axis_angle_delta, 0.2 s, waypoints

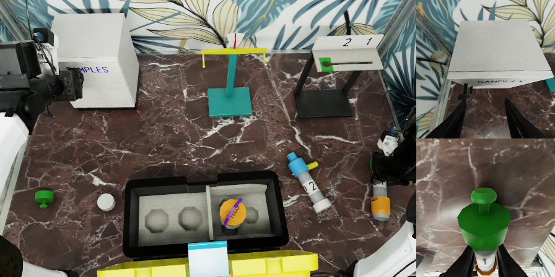R 278 -466 22, -14 3 -99, -21 -98 0, 32. L 468 326 235, 76 -1 -65, -1 -100 0, 63. Camera -3 -2 843, 45 0 -89, -1 -100 0

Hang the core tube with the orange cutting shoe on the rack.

right position: -0.2 0.4 5.6; rotation: -0.07 0.07 1.00 0.5; gripper: 1.6
left position: 0.0 0.0 0.0; rotation: 0.22 0.90 0.38 0.5; gripper: 6.4
